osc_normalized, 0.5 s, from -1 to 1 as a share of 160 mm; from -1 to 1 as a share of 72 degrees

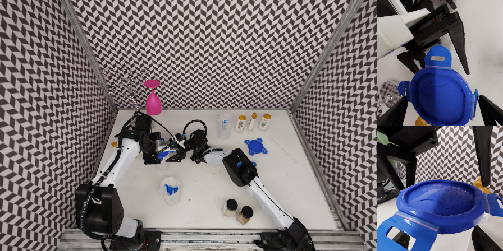R 355 210 95, -43 90 8, 90 43 3, 74. L 336 230 152, 35 -25 -90, -94 -4 -35, 93. Camera -112 75 887, 63 2 -78, 1 -100 -2

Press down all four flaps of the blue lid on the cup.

[0.011, -0.006, 0.000, 0.000, 0.001, -0.004, -0.45, 0.031, -0.010, -0.005, 0.001, 0.005, -0.001, -1.00]
